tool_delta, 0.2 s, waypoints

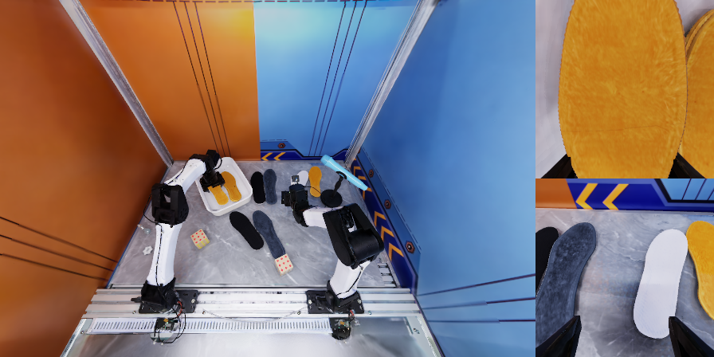R 123 712 512, -3 53 85, 100 -1 4, 77. L -298 747 574, -7 99 15, 86 -1 51, 71. Camera 788, 0 76 65, 100 1 0

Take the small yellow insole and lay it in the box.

R506531530498495502499 L500495518503499500489
